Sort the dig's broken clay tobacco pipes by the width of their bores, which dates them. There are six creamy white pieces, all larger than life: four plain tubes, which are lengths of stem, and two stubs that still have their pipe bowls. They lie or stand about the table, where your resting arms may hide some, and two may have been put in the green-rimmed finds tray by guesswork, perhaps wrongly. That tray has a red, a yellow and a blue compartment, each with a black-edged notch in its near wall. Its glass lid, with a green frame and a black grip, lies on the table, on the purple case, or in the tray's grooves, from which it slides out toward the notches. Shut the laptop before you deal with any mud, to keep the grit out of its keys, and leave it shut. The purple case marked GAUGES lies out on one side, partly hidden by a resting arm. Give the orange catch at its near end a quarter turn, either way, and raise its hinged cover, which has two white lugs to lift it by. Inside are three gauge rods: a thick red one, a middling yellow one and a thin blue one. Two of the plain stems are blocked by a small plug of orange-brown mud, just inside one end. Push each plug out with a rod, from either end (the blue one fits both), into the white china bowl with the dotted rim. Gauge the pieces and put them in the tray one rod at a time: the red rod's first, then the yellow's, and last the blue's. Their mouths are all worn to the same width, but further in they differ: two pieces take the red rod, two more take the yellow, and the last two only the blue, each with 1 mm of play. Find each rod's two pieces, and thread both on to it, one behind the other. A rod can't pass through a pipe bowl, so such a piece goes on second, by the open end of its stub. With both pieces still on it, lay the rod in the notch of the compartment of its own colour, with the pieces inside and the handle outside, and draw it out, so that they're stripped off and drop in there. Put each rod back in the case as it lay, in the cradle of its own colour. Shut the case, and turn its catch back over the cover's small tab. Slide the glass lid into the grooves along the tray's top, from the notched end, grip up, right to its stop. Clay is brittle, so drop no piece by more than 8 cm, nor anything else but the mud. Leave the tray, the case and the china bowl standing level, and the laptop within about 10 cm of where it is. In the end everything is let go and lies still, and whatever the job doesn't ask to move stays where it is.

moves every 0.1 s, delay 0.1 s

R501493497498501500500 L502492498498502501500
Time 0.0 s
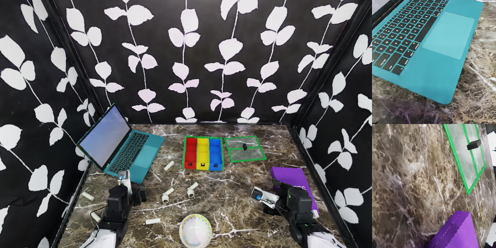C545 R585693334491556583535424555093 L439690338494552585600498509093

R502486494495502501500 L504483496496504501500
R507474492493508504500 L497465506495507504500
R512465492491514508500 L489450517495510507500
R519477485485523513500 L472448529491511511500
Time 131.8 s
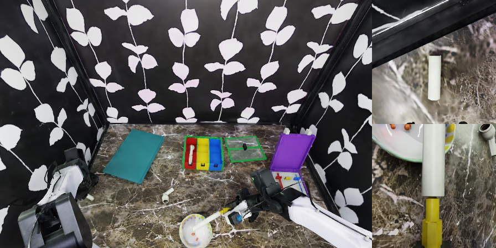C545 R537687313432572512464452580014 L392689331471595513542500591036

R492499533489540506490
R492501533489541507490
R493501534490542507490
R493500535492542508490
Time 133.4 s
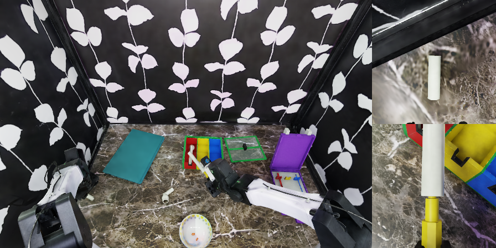C545 R523689344474579556585491552014 L392689331471595513542500591036

R498496527494542506490
R498496526493541505490
R499496525493540504490
R499501523494534502490
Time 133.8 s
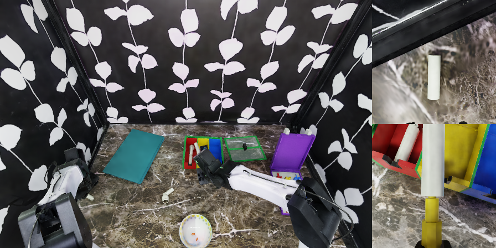C545 R518688353489583555598500519014 L392689331471595513542500591036

R500507520495528501490
R505517513497518498490
R508522508499510496490
R510515505501506495490
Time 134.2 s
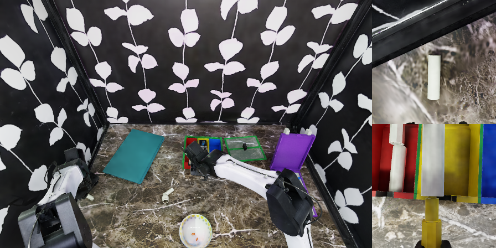C545 R515691358498587550600504497014 L392689331471595513542500591036

R509506506503504496490
R508501507504504497490
R509500507504504497490
R508500507504504497490
R508500506504504497490
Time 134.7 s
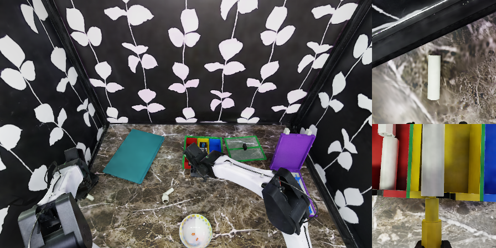C545 R515694358499588548600503495014 L392689331471595513542500591036

R507501505504503497490
R505501504503502498490
R503501503
R501500502
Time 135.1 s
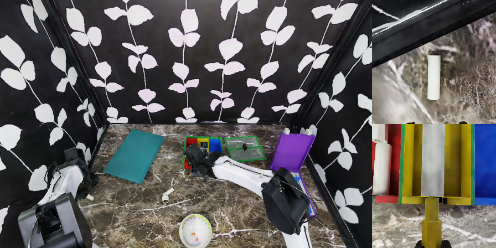C545 R517694359503586551600501493014 L392689331471595513542500591036

hold
hold
hold
hold
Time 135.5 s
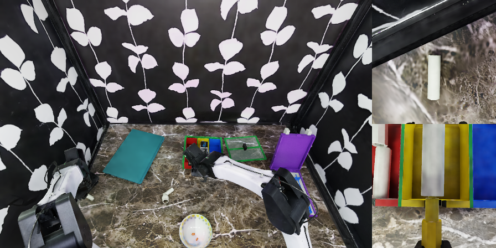C545 R517694360503586552600501493014 L392689331471595513542500591036

R500504500
R500506500
R500508500
R500509500
R500509501
R500508501
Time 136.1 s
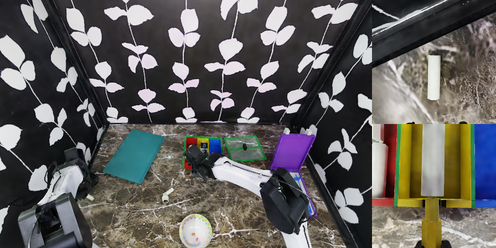C545 R517696359503586551600501493014 L392689331471595513542500591036

R500508502
R500508502
R500508502
R501509501
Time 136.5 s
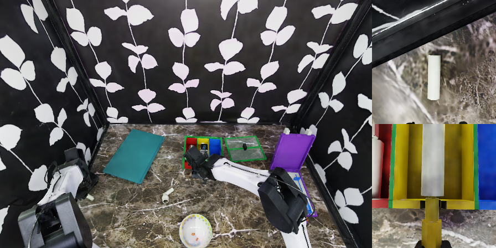C545 R517698360503586551600501492014 L392689331471595513542500591036

R500507500
R500504500
hold
hold
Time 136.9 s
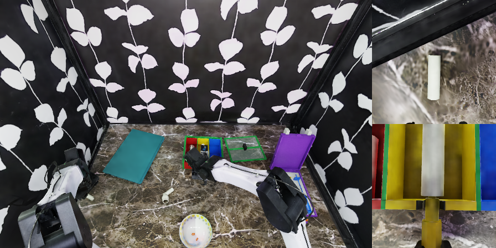C545 R517700359503586552600501492014 L392689331471595513542500591036

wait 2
R500500497
R500498493500500501490
R499498487
R499495482
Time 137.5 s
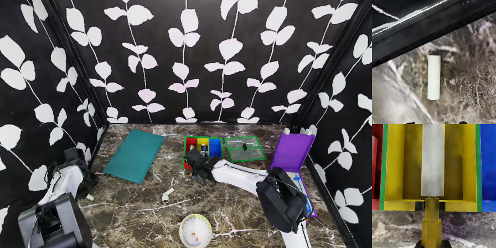C545 R517701360503585552600501492014 L392689331471595513542500591036

R500495477
R500495471
R500495468497501499490
R500493469
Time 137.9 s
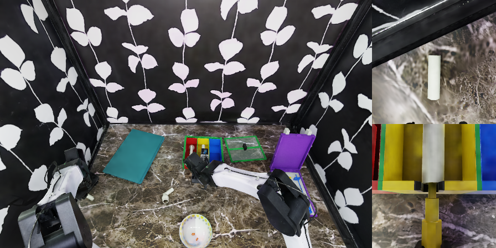C545 R517701356503584553600501492014 L393689331471595513542500591036

R500493466
R500493464
R500493463
R500493463
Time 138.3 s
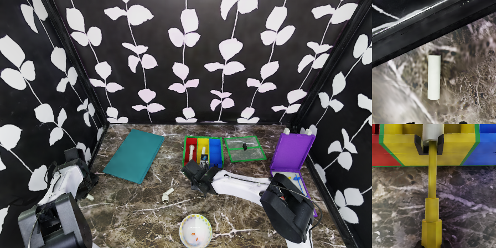C545 R517702348504585553600501491014 L393689331471595513542500591036

R500493463
R501492463
R501492462
R502492462497500500490
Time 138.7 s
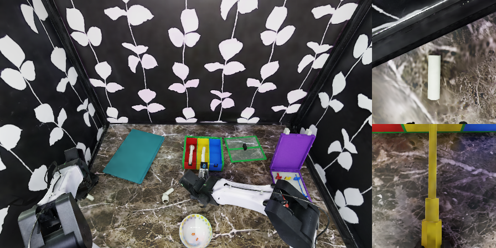C545 R516702338504585553600501491014 L393689331471595513542500591036

R508481467498499500490
R515471472498497499490
R539472482500496500490
R559477491502495500490
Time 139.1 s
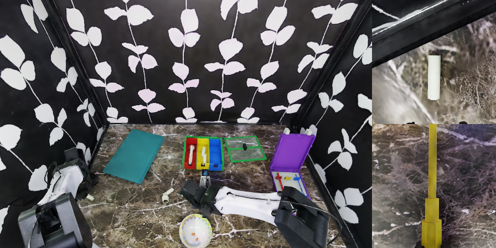C545 R518699329504585552600499493014 L393689331471595513542500591036

R575487494502494499490
R578492500503494499490
R571492501504492501490
R566492500504489502490
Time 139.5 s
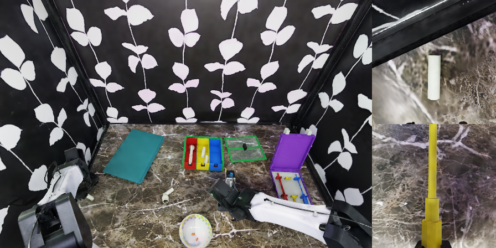C545 R545697326507585552600496493014 L393689331471595513542500591036

R562492502504487503490
R560492503504486503490
R559493504506484503490
R557493504507483502490
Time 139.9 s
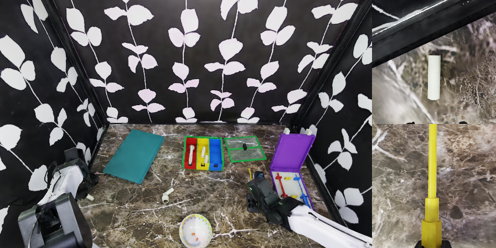C545 R572697326506584555600498493014 L393689331471595513542500591036

R558492506508483502490
R557490509510482501490
R561489511511485501490
R562490512511488500490
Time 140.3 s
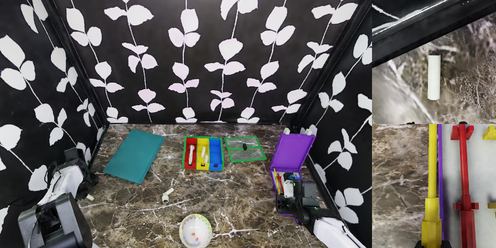C545 R600697325507582557600498490014 L393689331471595513542500591036

R543502510508491500490
R525508511507494501490
R506499516509492500490
R499493515509493500490
